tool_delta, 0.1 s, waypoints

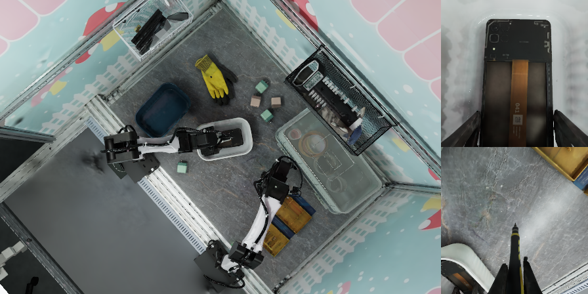R 183 1361 -79, -1 100 -1, -18 -1 -98, 15. L -17 1472 108, 53 84 11, 21 0 -98, 73. Camera 1517, 0 100 5, 100 0 0

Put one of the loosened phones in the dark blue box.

R501500501499501500486 L533501455500502499459
